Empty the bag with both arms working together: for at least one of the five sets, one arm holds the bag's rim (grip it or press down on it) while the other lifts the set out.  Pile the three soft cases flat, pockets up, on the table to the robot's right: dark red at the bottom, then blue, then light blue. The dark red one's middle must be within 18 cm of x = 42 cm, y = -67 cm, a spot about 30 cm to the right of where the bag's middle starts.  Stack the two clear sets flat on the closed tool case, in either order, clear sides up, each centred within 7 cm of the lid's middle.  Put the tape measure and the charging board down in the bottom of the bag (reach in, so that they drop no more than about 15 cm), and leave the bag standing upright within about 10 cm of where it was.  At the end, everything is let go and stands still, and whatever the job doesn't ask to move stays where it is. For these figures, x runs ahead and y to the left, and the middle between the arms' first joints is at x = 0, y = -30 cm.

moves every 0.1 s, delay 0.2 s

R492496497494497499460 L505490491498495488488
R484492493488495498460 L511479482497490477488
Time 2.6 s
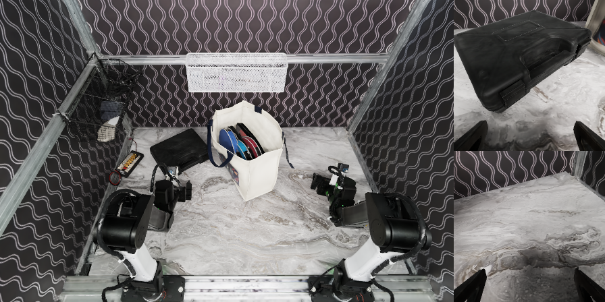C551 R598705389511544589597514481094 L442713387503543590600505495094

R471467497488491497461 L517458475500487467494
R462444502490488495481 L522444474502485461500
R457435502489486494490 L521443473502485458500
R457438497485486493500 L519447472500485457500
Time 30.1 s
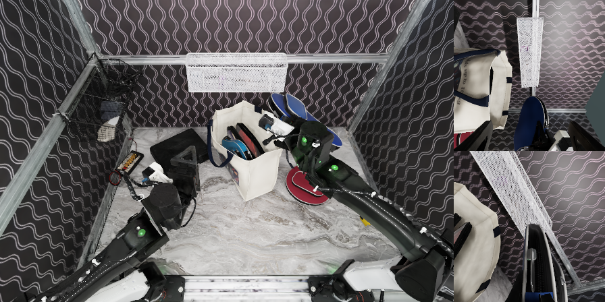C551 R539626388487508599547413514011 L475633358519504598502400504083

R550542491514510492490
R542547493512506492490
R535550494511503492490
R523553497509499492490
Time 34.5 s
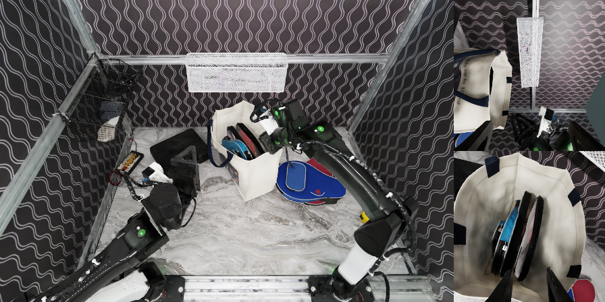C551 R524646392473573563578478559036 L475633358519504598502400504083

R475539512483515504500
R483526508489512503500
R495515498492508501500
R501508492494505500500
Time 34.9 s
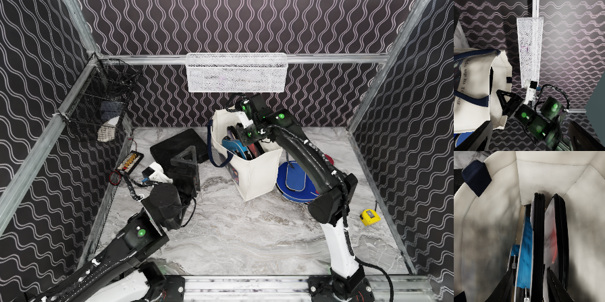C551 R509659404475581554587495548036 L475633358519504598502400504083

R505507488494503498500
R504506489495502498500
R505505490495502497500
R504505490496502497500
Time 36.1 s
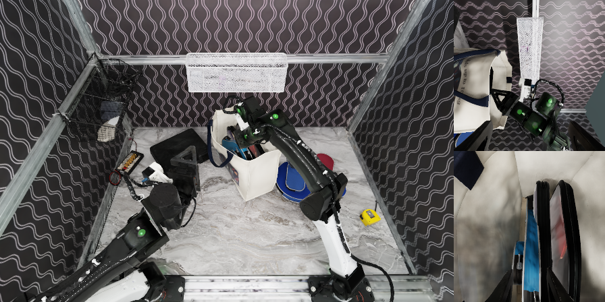C551 R508662403478584549590498544036 L475633358519504598502400504083

R500496502
R500496501
R500496502
R500496501
R500496501
R500497501
R500497501
R500497501
R500497501
R500498501
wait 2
R501502500
R501502500
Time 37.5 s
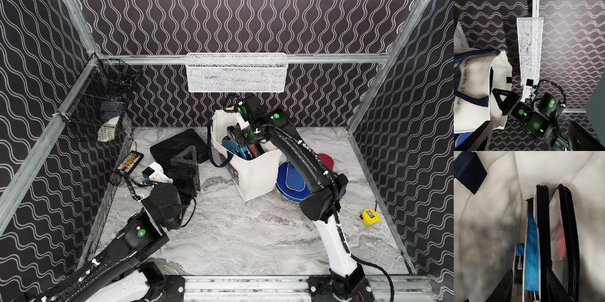C551 R508661403477584550590498544036 L475633358519504598502400504083

R499515505
R498528509498500499500
R498536509497500498500
R496533509497500499500
R497529508497500499500
R498529507497500499500
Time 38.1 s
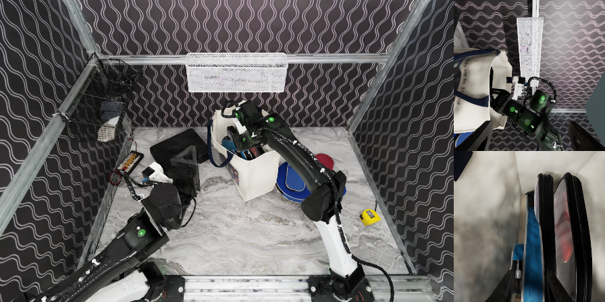C551 R507670404479586547590498544036 L475633358519504598502400504083

R499527505496500499500
R499525503496500498500
R499517502497500499500
R499517502497499499500
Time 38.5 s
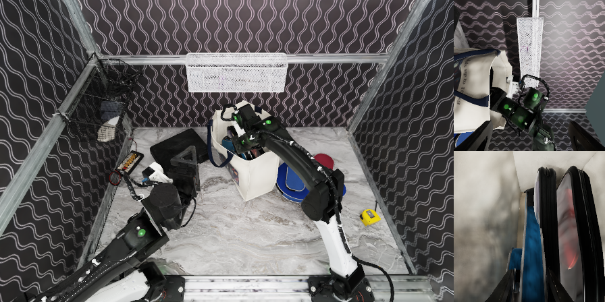C551 R507674406479586547590498544036 L475633358519504598502400504083

R499517501496499499495
R500518500496499499495
R500518500496500498494
R499515500497500498494
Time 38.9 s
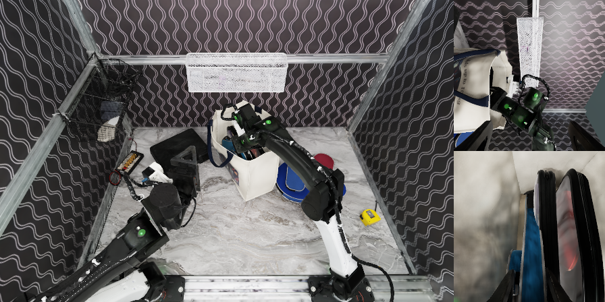C551 R507674406479586547590498544033 L475633358519504598502400504083

R499510499498499499494
R499502499499499500494
R500497498500500500494
R500496499500500500494
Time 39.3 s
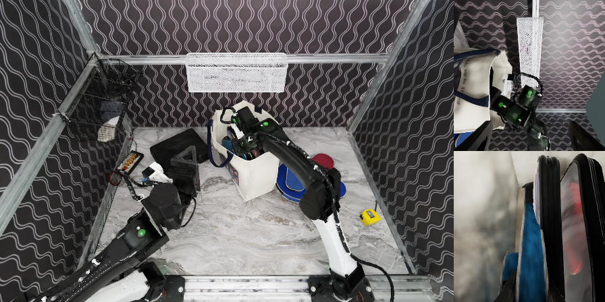C551 R507679407481587545590498544024 L475633358519504598502400504083

R501497499500500500494
R500497499500500500494
R500497499500500500494
R500497499500500500494
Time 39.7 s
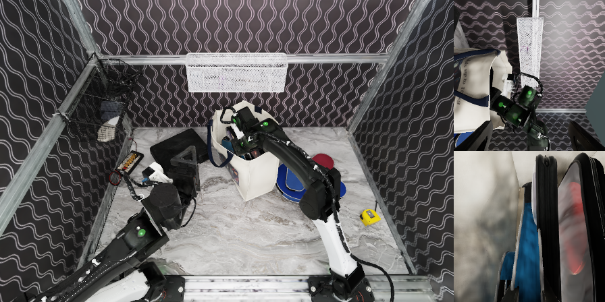C551 R507679407481587544590498544016 L475633358519504598502400504083

R500497500500500500495
R500498501501500500495
R499499501501500501495
R499500501501500501495
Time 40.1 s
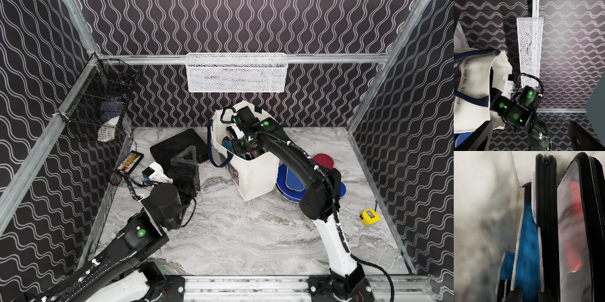C551 R507678406481588544590498544012 L475633358519504598502400504083

R499492501502500501507
R499481500503500501500
R497463502508500503500
R496449504512500505500
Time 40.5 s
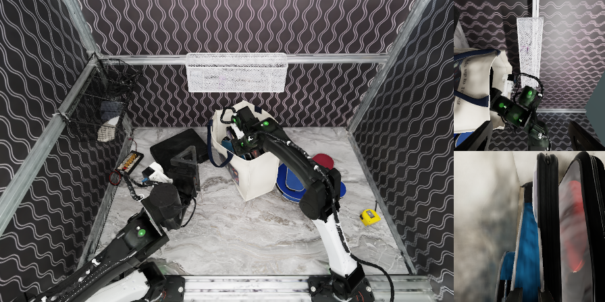C551 R507678406480588544590498544012 L475633358519504598502400504083

R497441507516501507500
R496433507520501508500
R495422509524500510500
R493403513531500513500
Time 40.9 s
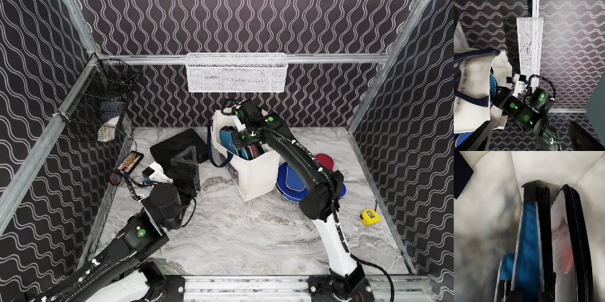C551 R506668408477583550590499544012 L475633358519504598502400504083

R494388511534501516500
R496377508537501518500
R500371500536502519500
R504369493536502518500
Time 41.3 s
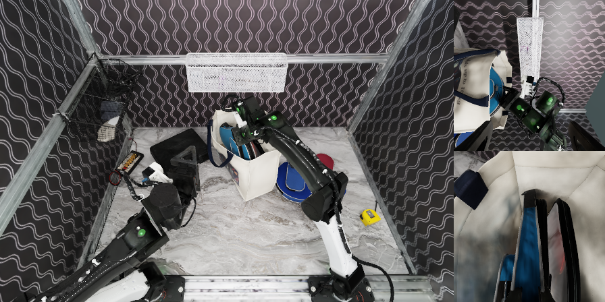C551 R506659408475578558589496545012 L475633358519504598502400504083

R504372487530503525500
R503376484526504533500
R503381488518506543500
R504381489513507552500
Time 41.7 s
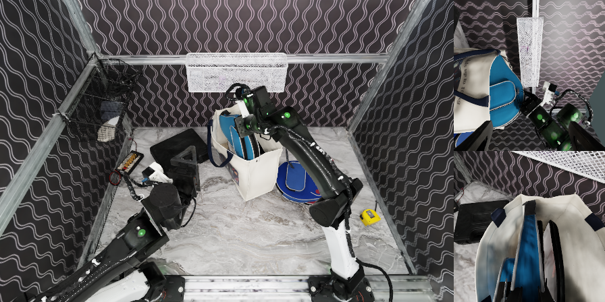C551 R506640404469566568589496545012 L475633358519504598502400504083

R505388493512507551500
R505398495512506545500
R506426494509503531500
R503453493506501520500
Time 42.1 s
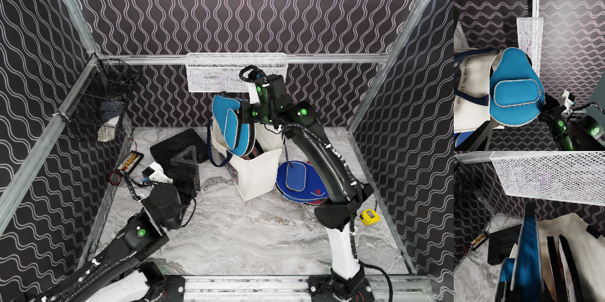C551 R507620403455550574589525538012 L475633358519504598502400504083

R501474495503500511500
R502479495503500508500
R503476495504500507500
R503480496504501506500
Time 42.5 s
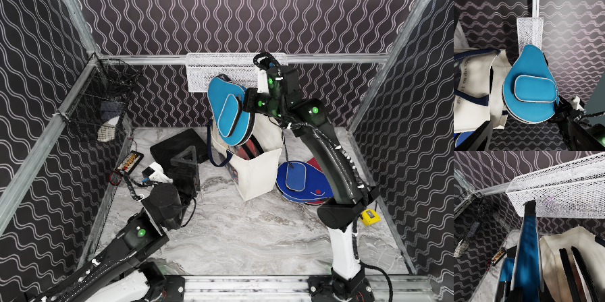C551 R508610402449540576585538537012 L475633358519504598502400504083

R504480496504501505500
R504484497503501504500
R504486497503500503500
R503488497503500502500
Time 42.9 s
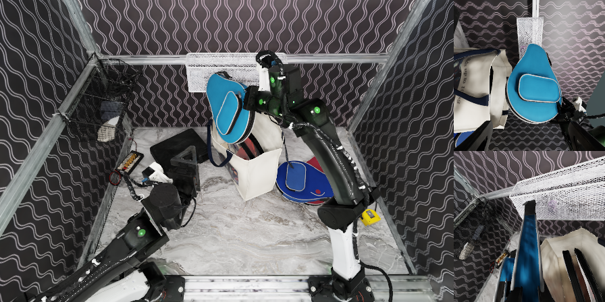C551 R508608402448537577583541537012 L475633358519504598502400504083

R502492498
R501497499
R499503501
R498507502
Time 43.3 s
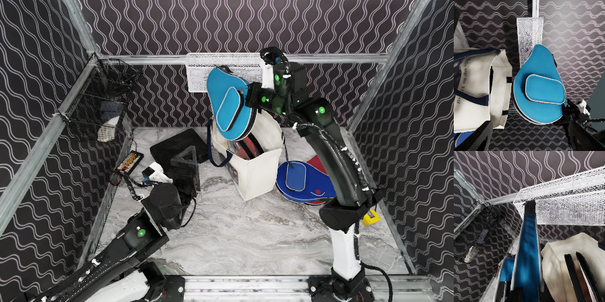C551 R509603401447533578582542538012 L475633358519504598502400504083

R498508502
R498507501
R499504501
hold
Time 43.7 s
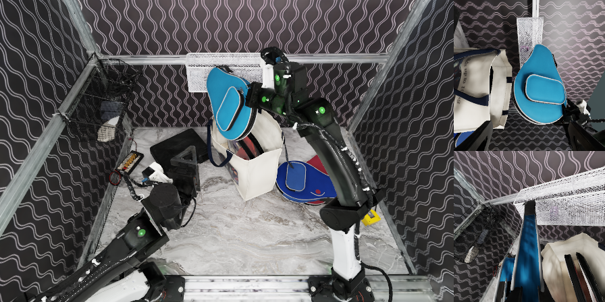C551 R509604401447533578582542538012 L475633358519504598502400504083

R500498499
R500498499
R500498499
R500498499
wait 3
R509496498496501508490
R518495497492503517490
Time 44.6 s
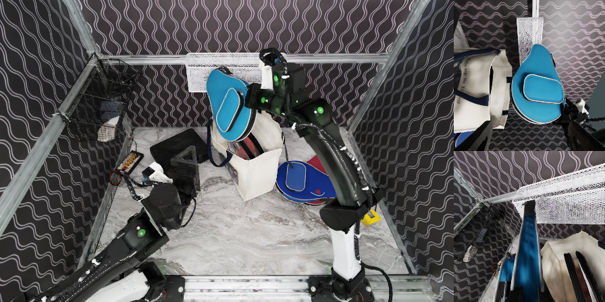C551 R509605401447534578583542538012 L475633358519504598502400504083

R535500493487505525490
R549500491486507532490
R558501488487507538490
R559501487489507543490
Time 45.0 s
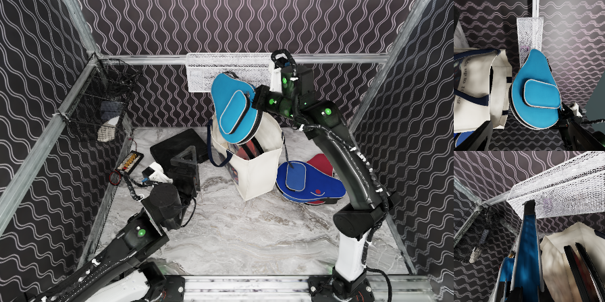C551 R517608400446536576579555529011 L475633358519504598502400504083

R561509486490506545490
R562515486491505546490
R563522486493505546490
R563524485496505545490
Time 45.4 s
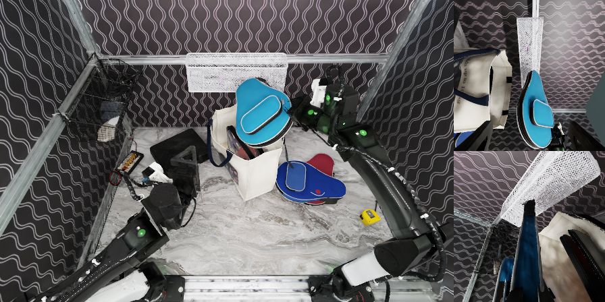C551 R543614395446527580555583510011 L475633358519504598502400504083

R561527484499504543490
R561527483501504541490
R559531482503504537490
R557535482504505533490
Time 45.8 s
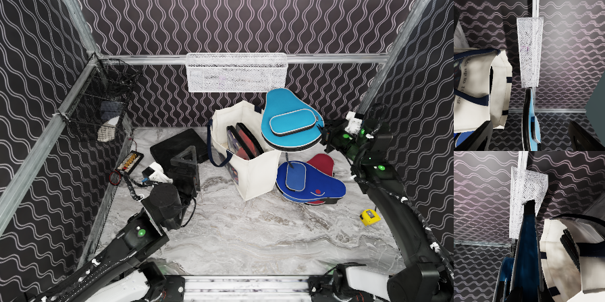C551 R571628390450511586517599497011 L475633358519504598502400504083

R552542482506505525490
R549547483506506519490
R542557486506507507490
R536569490504508498490
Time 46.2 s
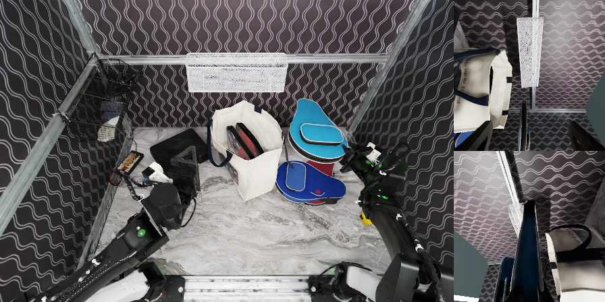C551 R593646384461496592485599497011 L475633358519504598502400504083

R525578493501507487490
R518582495499507479490
R510574496499505474490
R506568496498504473490
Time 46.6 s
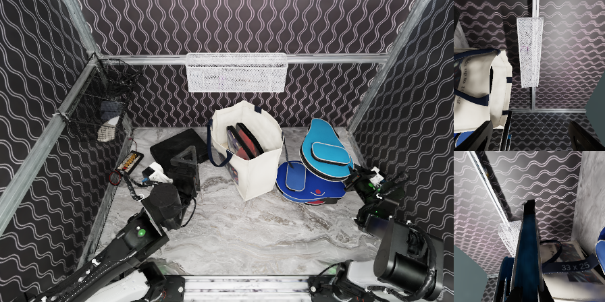C551 R606671381471499596483599496011 L475633358519504598502400504083

R503552496498503476490
R503541496499503480490
R501533496498503484490
R500534496496503488490
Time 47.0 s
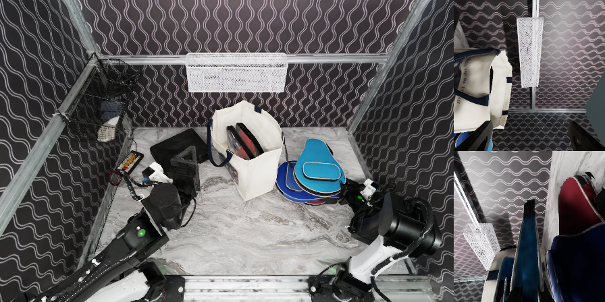C551 R607692380473510596504600491011 L475633358519504598502400504083

R500526495496502492490
R498519496497501495490
R497514495497501498490
R497513495497501499490
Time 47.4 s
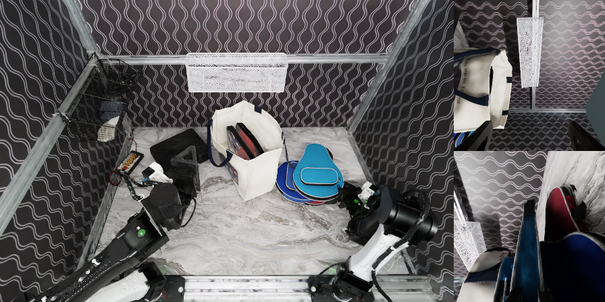C551 R608697380477513596515598490011 L475633358519504598502400504083

R496515495496500500490
R496515495495500501490
R496513496496500501490
R498508497
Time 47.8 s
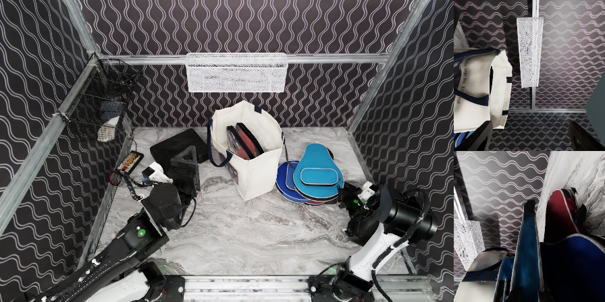C551 R608698379478513597518598491011 L475633358519504598502400504083

R499506499
R500502500
hold
hold
